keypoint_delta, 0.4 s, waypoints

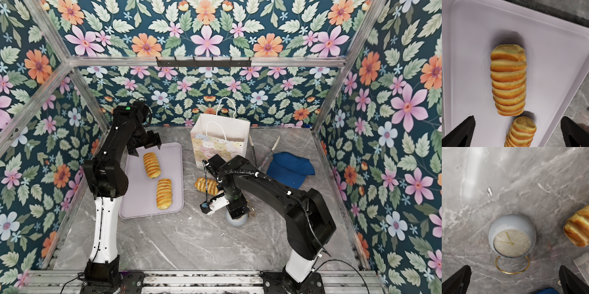R 42 773 343, 3 100 0, -41 2 91, 93. L -325 773 602, 2 100 9, 93 -5 38, 92. Camera 893, 0 78 63, 100 0 0

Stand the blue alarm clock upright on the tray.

R507536498515501507518496518 L499522502496506487489494479
